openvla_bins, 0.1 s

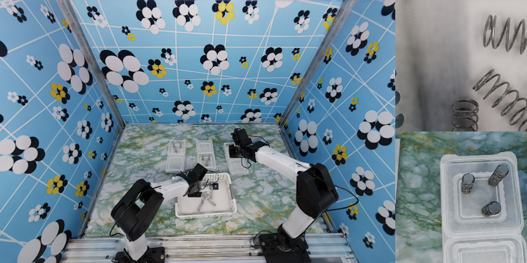R 206 107 906, -4 11 99, 100 -5 4, 25. L 1 297 880, 20 36 91, -2 93 -36, 25. Camera 878, 1 -66 -75

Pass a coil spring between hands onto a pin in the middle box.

128 128 128 129 128 128 70 128 128 128 128 128 128 65
